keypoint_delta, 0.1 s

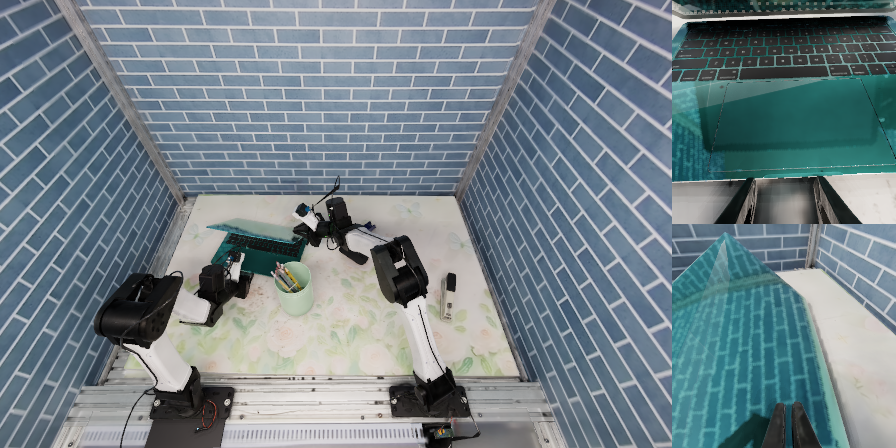R -129 785 623, -89 37 27, 27 -4 96, 6. L -306 873 499, 21 55 80, 97 1 -26, 42. Camera 886, 0 77 64, 100 -1 0

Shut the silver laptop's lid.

R473522462531560467529562477 L499506492494514490503515488
